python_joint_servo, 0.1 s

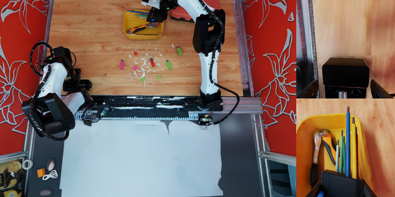R joints 21 134 116 -50 -33 -56, 465 -31 94, 10 61 -78, 99 -13 2, 55. L joints 18 58 25 -57 -15 -73, 102 375 28, -7 23 -97, 100 1 -7, 78. Camera -131 -15 843, 19 0 -98, 1 -100 0
right.servo_j([0.363, 2.336, 2.026, -0.871, -0.571, -0.970])
right.gripper.move(0.055)
left.servo_j([0.313, 1.018, 0.441, -0.999, -0.256, -1.278])
left.gripper.move(0.078)

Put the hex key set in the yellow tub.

right.servo_j([0.357, 2.375, 1.934, -0.762, -0.575, -0.975])
right.gripper.move(0.014)
left.servo_j([0.328, 1.033, 0.423, -0.942, -0.247, -1.241])
